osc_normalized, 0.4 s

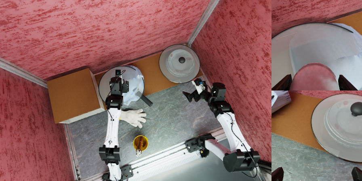R 364 -333 196, 74 27 -62, 34 -94 -1, 96. L 562 79 192, 65 -25 -72, -36 -93 0, 70. Camera 250 77 1064, 25 -8 -97, -34 -94 -1

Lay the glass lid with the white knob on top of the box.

[0.000, 0.000, 0.000, 0.000, 0.000, 0.000, -0.96, -0.044, 0.002, -0.029, 0.031, 0.083, -0.003, 0.39]
